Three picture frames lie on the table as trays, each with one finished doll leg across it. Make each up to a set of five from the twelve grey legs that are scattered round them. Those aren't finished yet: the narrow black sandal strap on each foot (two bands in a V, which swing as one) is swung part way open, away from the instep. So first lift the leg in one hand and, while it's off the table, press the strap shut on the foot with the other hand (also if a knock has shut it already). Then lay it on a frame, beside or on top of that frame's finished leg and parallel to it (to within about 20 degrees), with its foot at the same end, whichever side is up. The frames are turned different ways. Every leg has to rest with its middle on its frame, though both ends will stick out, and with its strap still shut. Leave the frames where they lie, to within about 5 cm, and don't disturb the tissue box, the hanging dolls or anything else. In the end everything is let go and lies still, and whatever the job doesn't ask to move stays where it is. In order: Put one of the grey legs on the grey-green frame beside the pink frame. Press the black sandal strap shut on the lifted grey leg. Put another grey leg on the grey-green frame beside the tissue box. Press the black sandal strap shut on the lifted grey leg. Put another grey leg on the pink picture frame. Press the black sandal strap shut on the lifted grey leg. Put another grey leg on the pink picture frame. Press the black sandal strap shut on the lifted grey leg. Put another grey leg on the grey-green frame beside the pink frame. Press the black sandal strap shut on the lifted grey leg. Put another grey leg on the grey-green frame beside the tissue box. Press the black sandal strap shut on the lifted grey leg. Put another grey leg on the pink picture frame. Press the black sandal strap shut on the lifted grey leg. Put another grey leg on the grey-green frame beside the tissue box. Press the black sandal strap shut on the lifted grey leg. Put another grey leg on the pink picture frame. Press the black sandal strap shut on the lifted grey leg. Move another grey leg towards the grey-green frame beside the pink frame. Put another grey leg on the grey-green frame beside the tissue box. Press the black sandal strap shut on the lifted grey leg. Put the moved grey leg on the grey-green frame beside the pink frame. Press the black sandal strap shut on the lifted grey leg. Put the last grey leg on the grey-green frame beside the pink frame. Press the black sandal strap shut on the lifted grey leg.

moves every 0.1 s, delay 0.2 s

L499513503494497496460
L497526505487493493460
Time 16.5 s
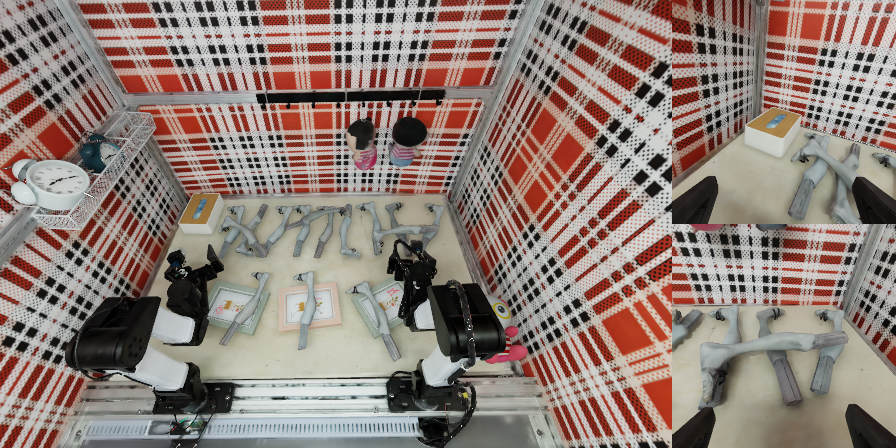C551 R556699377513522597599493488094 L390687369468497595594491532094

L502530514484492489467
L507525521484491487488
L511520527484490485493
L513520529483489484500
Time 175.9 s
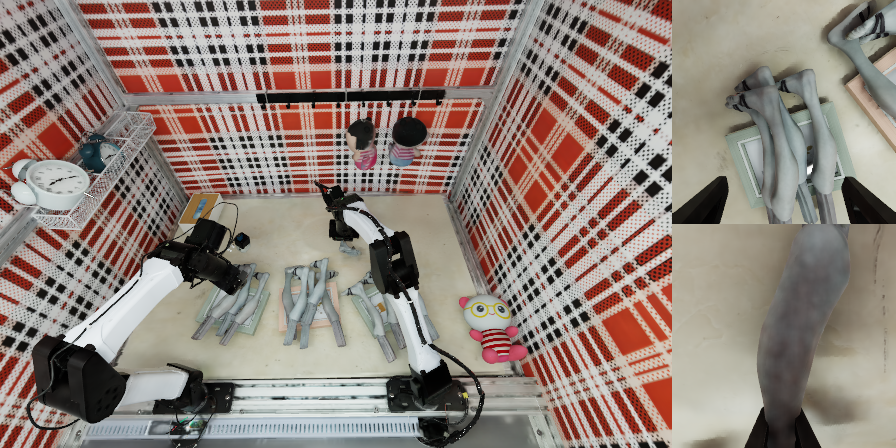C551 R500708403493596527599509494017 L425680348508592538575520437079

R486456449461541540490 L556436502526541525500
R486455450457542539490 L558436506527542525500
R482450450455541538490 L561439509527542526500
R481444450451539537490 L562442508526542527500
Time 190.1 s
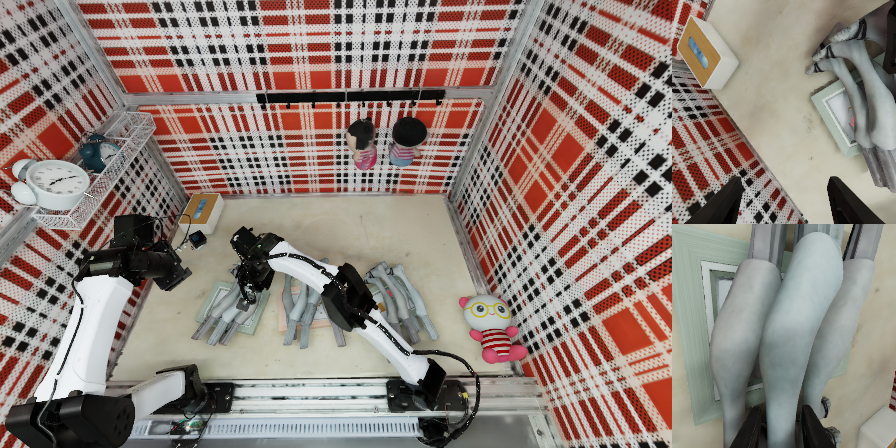C551 R427707352449586492414451514030 L390667346493587549561543434059

R536449503500504498530
R552441507502509497516
R565443509502513495500
R578461505500517490500
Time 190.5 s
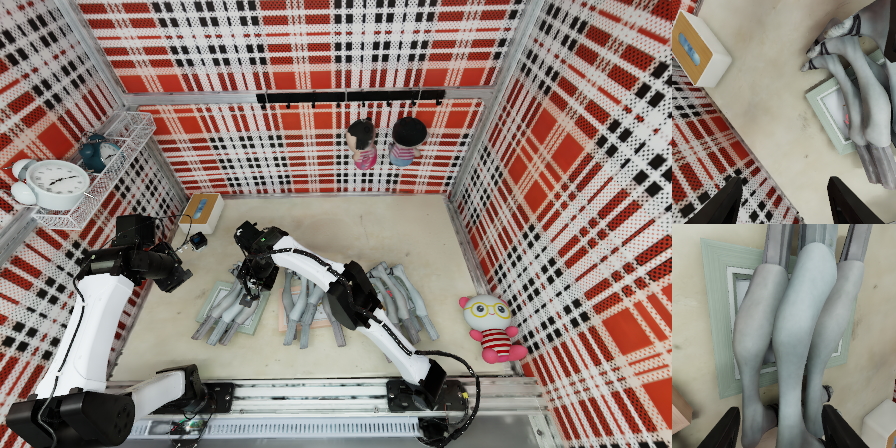C551 R434697353450587494414452517060 L390668345493588547562541433059

R584477501498520487500
R588489499497521484500
R588491500497522484500
R587488502498522485500
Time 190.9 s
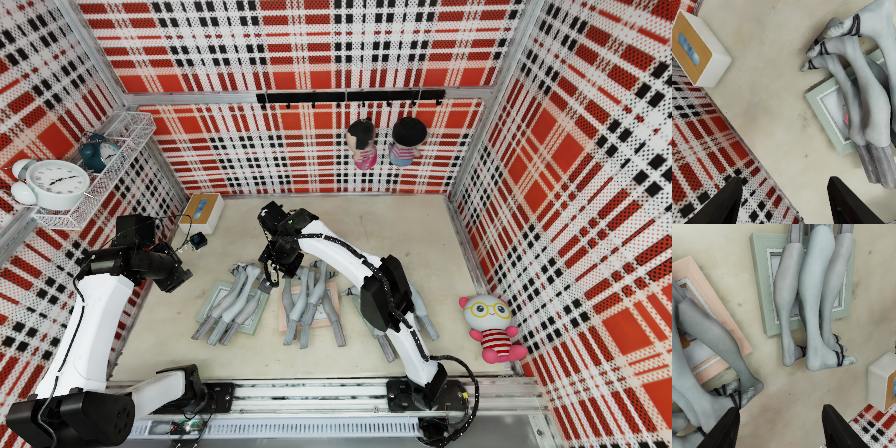C551 R459684353458591502415459533060 L390668345493588547562541433059

R588486502498522485500
R588485501498522485500
R588486500497522485500
R585488499497521485500
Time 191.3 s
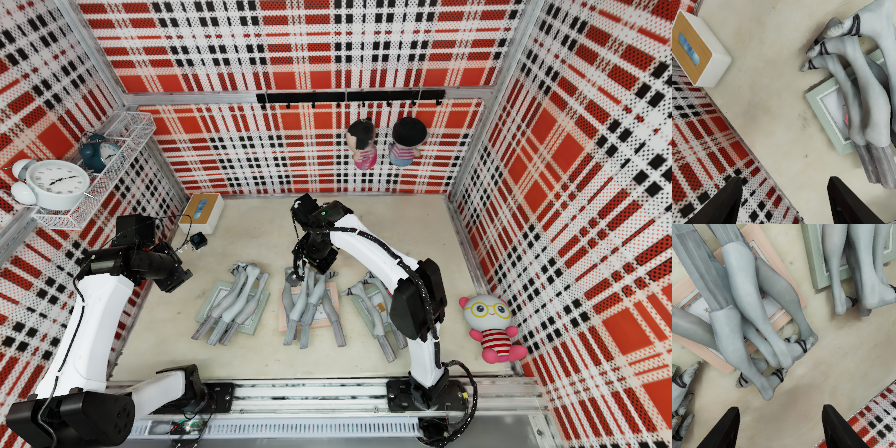C551 R484678356470595511421468552060 L390668345493588547562541433059

R581489498496520486500
R569491497496517488500
R560493496496515490500
R544495494497511492500
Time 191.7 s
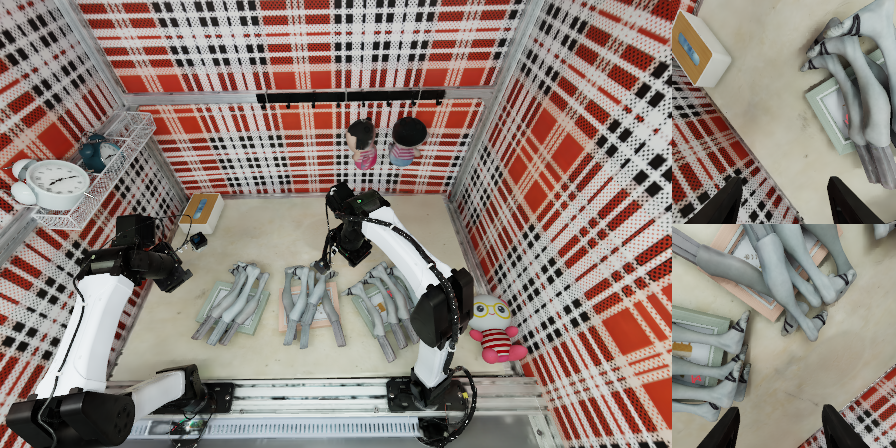C551 R508672359482597517432476569060 L390668345493588547562541433059

R533496494497508493500
R520498492497504495500
R513500492497502496500
R509500493498501497500
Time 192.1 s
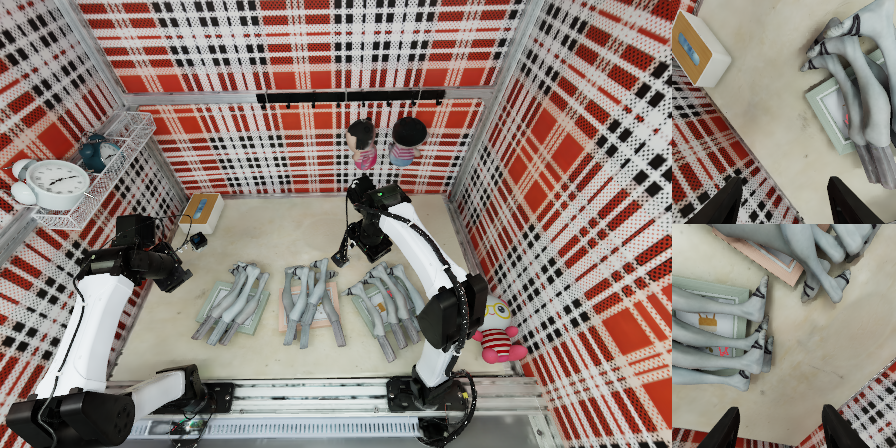C551 R518671359489598517438479575060 L390668345493588547562541433059

R508500494498501498500
R508500494498501498500
R507500494498501498500
R506500494
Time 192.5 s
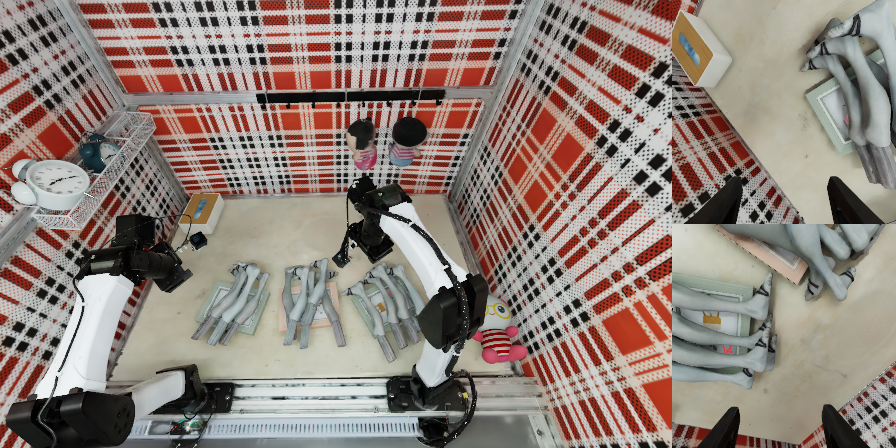C551 R518671359489598517438480576060 L390668345493588548562541433059

R504500495
R503501497
R501502498
hold
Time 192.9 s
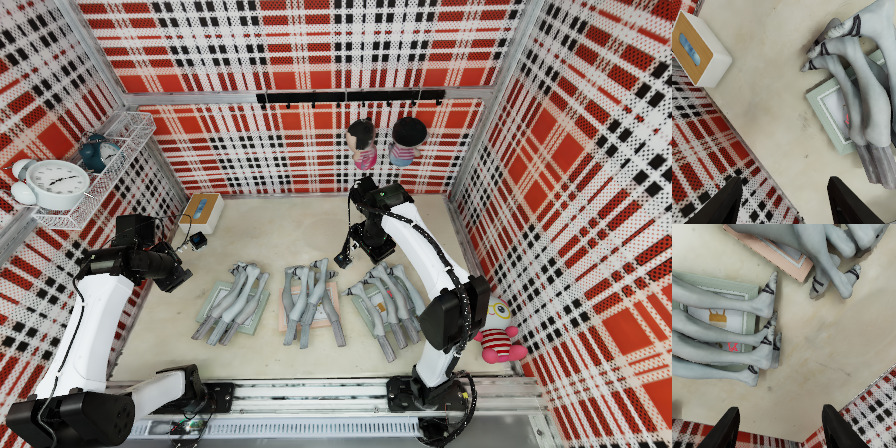C551 R520670358491598516438482576060 L390668345493588548562541433059

hold
hold
hold
hold
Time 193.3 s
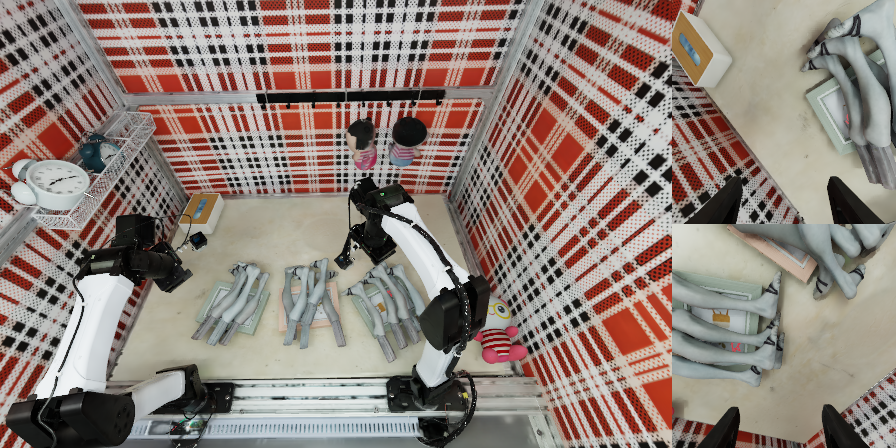C551 R520671357491598515438483577060 L390668345493588548562541433059

hold
hold
hold
hold
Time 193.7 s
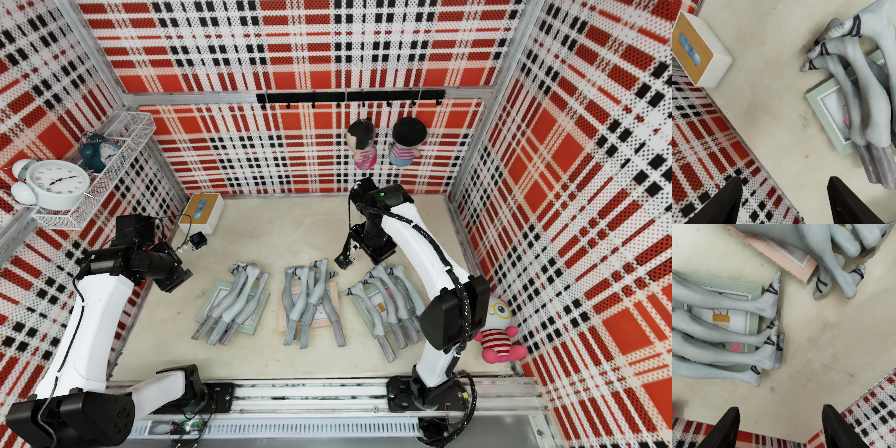C551 R520671357491598515438483577060 L390668345493588548562541433059

hold
hold
hold
hold
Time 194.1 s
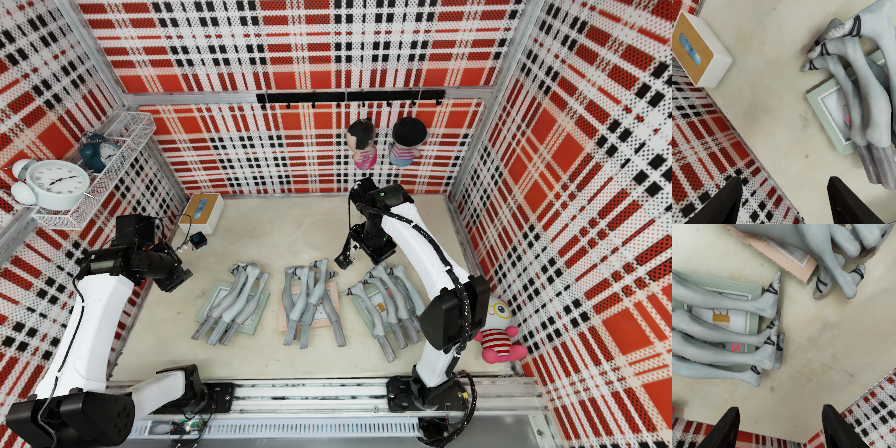C551 R520671357491598515438483577060 L390668345493588548561541433059

hold
hold
hold
hold
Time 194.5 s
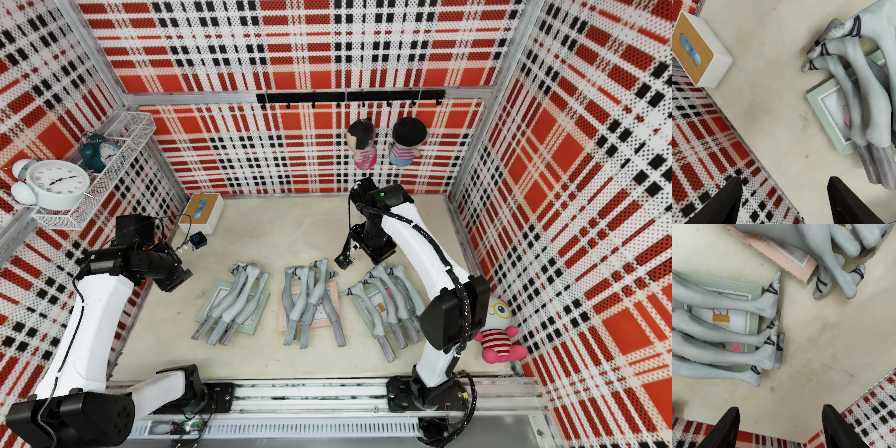C551 R520671357491598515438483577060 L390668345493588548561541433059

done
